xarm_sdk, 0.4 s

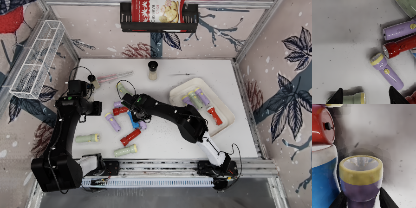R 276 98 27, 16 4 -99, 29 -96 1, 45. L 266 330 152, 33 -1 -94, 0 -100 1, 61. Camera -90 32 911, 46 -2 -89, 0 -100 2
right.set_servo_cartesian([276.3, 97.7, 26.7, 179.3, -9.5, 17.0])
right.set_gripper_position(417)
left.set_servo_cartesian([266.2, 329.8, 152.3, 179.6, -19.5, 0.1])
left.set_gripper_position(562)

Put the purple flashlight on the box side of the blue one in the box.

right.set_servo_cartesian([275.4, 93.8, 45.5, 179.1, -9.0, 17.2])
right.set_gripper_position(136)
left.set_servo_cartesian([266.0, 329.7, 152.2, 179.6, -19.5, 0.1])
left.set_gripper_position(560)
